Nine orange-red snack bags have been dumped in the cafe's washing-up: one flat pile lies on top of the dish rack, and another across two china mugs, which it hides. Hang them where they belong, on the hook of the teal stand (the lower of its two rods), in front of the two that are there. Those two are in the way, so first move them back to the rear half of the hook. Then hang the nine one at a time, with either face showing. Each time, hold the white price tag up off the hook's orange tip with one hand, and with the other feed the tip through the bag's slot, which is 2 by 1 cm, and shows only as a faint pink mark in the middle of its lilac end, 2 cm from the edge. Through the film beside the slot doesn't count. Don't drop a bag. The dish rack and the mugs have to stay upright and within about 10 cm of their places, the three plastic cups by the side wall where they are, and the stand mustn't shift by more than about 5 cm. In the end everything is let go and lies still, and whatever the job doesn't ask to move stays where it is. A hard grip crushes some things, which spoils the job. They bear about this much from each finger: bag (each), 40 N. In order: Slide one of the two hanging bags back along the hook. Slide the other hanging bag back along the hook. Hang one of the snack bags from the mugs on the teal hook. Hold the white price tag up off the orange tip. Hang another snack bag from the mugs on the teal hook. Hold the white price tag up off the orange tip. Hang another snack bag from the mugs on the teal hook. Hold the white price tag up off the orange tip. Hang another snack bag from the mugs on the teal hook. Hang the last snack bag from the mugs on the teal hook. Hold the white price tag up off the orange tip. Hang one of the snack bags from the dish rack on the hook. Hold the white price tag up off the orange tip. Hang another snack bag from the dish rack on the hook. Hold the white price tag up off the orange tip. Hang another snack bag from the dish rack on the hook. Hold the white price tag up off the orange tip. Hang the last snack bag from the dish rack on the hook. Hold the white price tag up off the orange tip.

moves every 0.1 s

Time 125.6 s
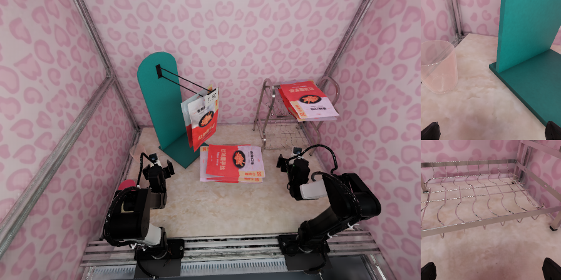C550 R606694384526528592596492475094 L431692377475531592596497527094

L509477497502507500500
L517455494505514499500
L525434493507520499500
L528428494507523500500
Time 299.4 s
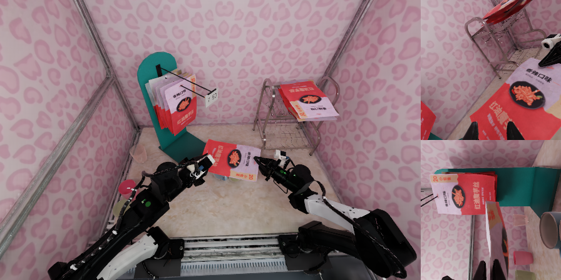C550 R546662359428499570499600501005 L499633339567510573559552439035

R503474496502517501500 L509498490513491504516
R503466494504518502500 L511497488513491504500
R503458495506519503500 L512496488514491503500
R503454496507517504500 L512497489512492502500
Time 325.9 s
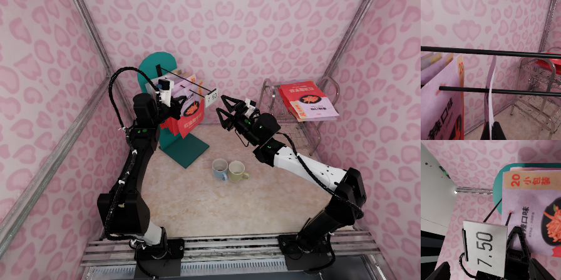C550 R507605382433472568480596520069 L474606399564498577577493436003

R540502485498507500500 L488498508
R550485483500509502500 L491500505
R554481484500511503500 L493500504
R552490487498511501500 L492500505
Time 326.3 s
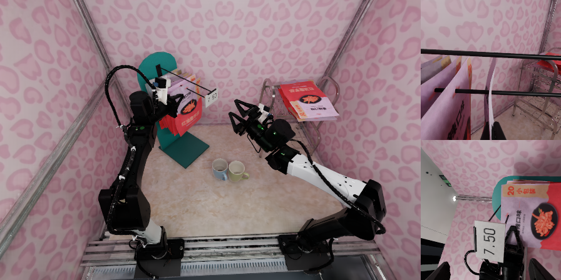C550 R521604377439472574481596521069 L471605401565498576576494435003

R549502490496511499500 L490500506
R536506494495508498500 L492501505
R536506494495508498500 L494501503498499499511
R538506493495508498500 L496501501498499499511
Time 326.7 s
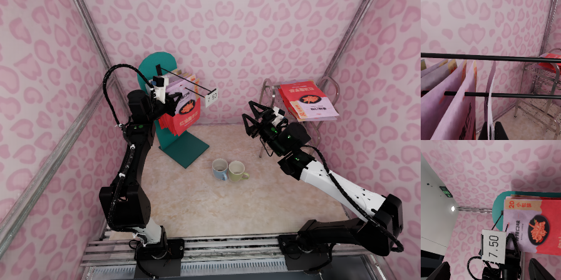C550 R533605375445476580484597519069 L470603403565495576576496435010

R545508491494510498500 L497502500497499499507
R537504492495508499500 L497515502492499499500
R536503491495508499500 L490523493488499499500
R537507492494508498500 L483524482488500499500
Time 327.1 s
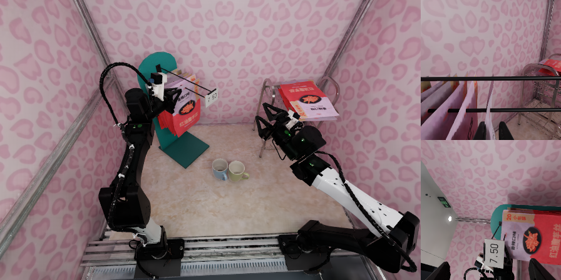C550 R546606373453479585487598517069 L468600401564491576576499435014

R543512492492509498500 L477523473489500499500
R535509492494507499500 L484522475489500499500
R534508491494506499500 L487521475490501499500
R535510492493507498500 L486525475489502499500
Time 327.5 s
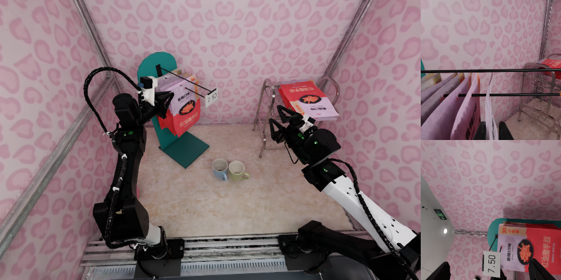C550 R559607371462483591490598515069 L462598392564491576577501436014

R541513491492508498500 L480529474487501498500
R530510491494505499500 L485527480487501498500
R529510491494504499500 L488526479488502497500
R531511494493504498500 L487527478487503497500
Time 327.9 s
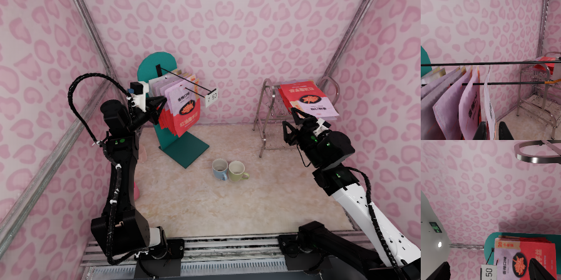C550 R572609370472487595493599511069 L456598384564491576577502436014

R538513495492506498500 L482530476487502497500
R526510494494504499500 L487526482488502497500
R524508496494503499500 L496526490488502496500
R527507499493505499500 L501526499487502496500
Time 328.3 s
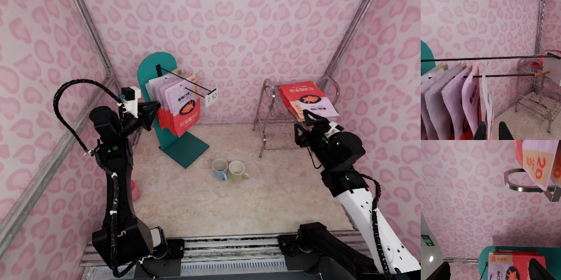C550 R584612370481493598496600506069 L453597378564491576576503436014

R538507502492508499500 L499528504487501496500
R526502500495505499500 L498528505487501496500
R524497502496504499500 L498528505487500496500
R526496506496506498500 L498526505488500496500
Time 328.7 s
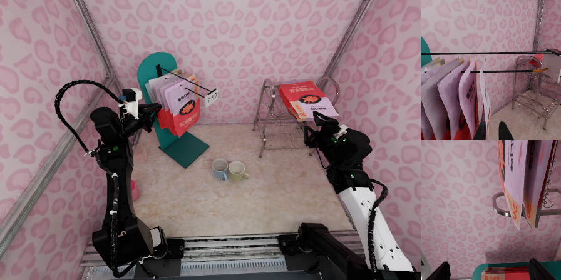C550 R594615371490500600497600500069 L453599378565493575576500435014

R534495509495508497500 L498520504490500497500
R527495506496507497500 L498512503494500498500
R522495505496505497494 L499506502497500499500
R518494504497504497494 L499504502
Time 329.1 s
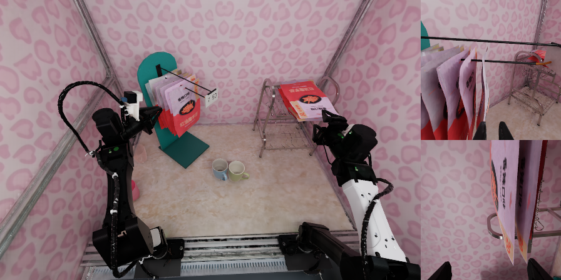C550 R606617375502507600497600493065 L453604378565497576576493435014

R519493505498505497488 L499502502
R518493504498505497488 L499501502
R514493503499504497488
R512491501499503497488
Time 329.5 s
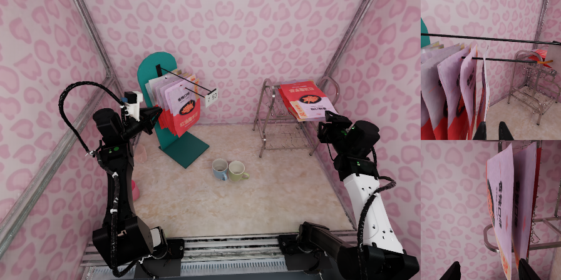C550 R611618377507510599498599490048 L452605379565498576576492435014

R510490500500503497488
R510490500500503497491
R508490500500502497500
R509491500500502497500
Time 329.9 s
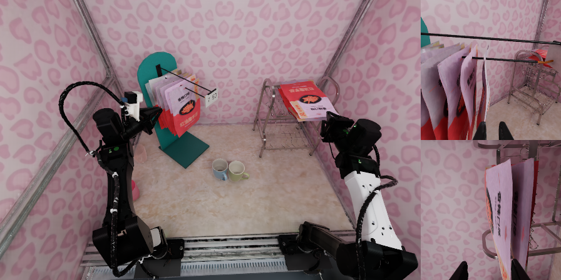C550 R614618378509512599498599488037 L452605379565498576576492435014

R509490500500502497500
R506490500501502497500
R503489499
R500489498
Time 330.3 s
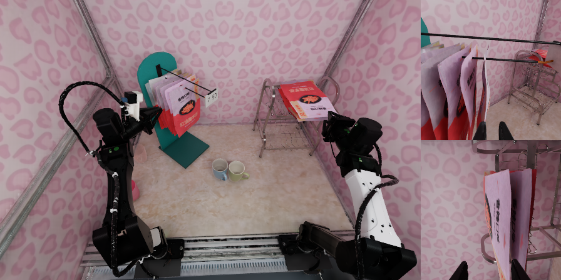C550 R616618379511513599499599487037 L452605379565498576576492435014

R500489498
R500489498
R501489498
R501490498
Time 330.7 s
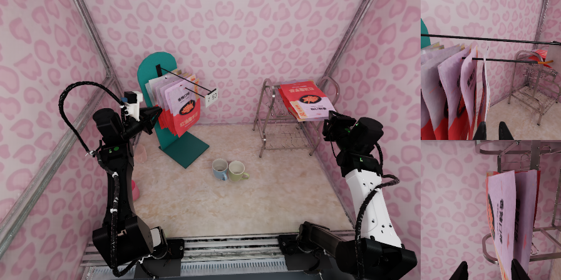C550 R616617378512512599500599488037 L452605379565497576576492435014

R501494498
R500498499
hold
hold
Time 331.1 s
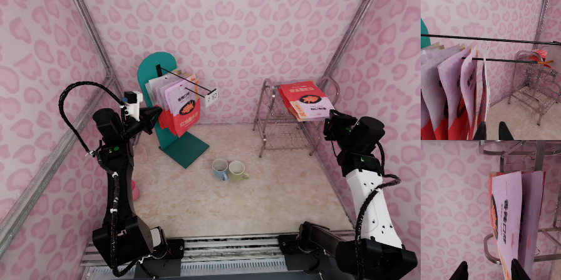C550 R616616378512511599501599489037 L452605379565497576576492435014

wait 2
R510506503498502501500
R518512506496504501500
R518513507495504501500
R516516508495503501500
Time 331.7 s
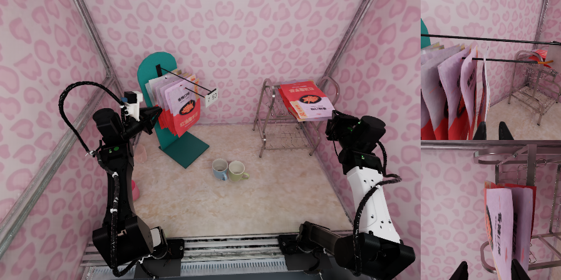C550 R621618379516515598500599485037 L452605379565497576576492435014

R514514506495503501500
R514512505496503500500
R513511505497502500500
R510509504498502500500
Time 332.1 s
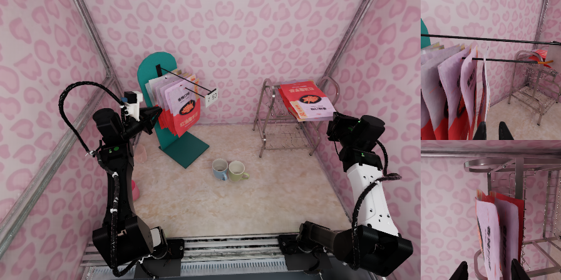C550 R624621381518518597499598482037 L452605379565497576576492435014

R505506506498501500500
R501503508499499500500
R500502508
R500502509
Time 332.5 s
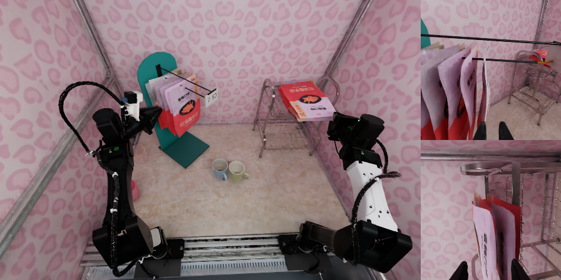C550 R626623382519520596498598480037 L452605379565497576576492435014

R499501509499498501500
R498499510
R497499507
R496502504
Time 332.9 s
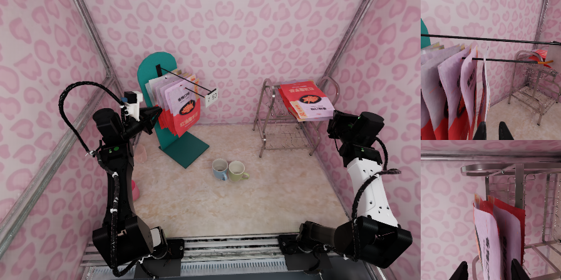C550 R627622384519520596498598480037 L452605379565497576576492435014

R496503503
R496503503
R496503503
R496503503
R497503502
R498502502
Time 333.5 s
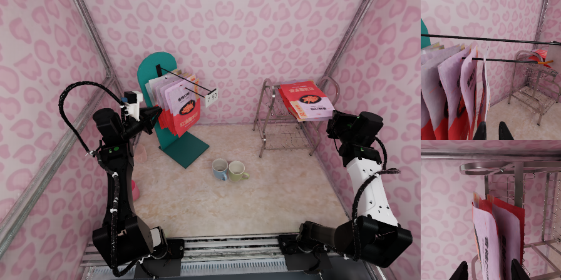C550 R626623385519521596498598479037 L452605379565497576576492435014

hold
hold
hold
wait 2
R492500502500498500500
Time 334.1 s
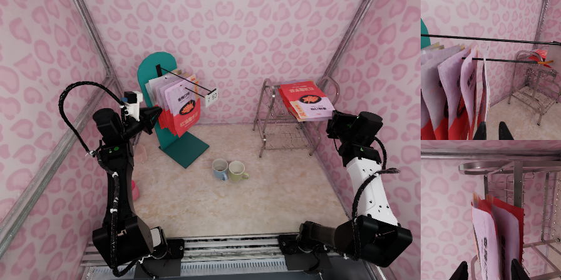C550 R626623385518521596498598479037 L452604379565497576576493435014

R485500504500496500500
R480500505500494500500
R480500505500495500500
R490500508500497500500
